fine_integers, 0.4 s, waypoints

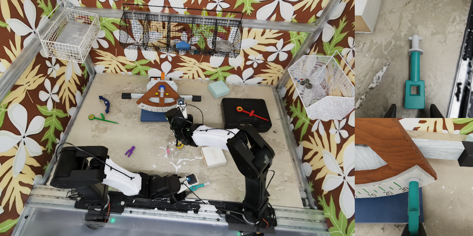R 399 7 102, 86 5 -51, 9 -99 5, 9. L 79 -46 23, 29 -71 -65, -93 -36 -2, 37. Camera -158 2 876, 57 2 -82, 8 -100 3
39850,672,10173,-27261,-1639,-15511,875,7859,-4647,2299,20504,-14227,9695,3720

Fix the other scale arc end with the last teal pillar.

40348,441,10679,-26919,-1269,-15365,0,8301,-5859,1728,20333,-14127,9625,3724
